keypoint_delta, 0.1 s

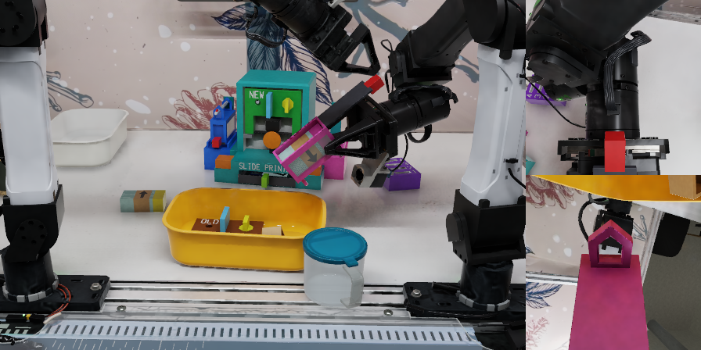R 98 292 859, -92 23 -31, 36 21 -91, 34. L 126 156 839, 71 59 40, 34 21 -92, 90. Camera 467, 0 37 93, 100 0 0

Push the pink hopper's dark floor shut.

R500499500504502490495497511 L519520511485490539513507463
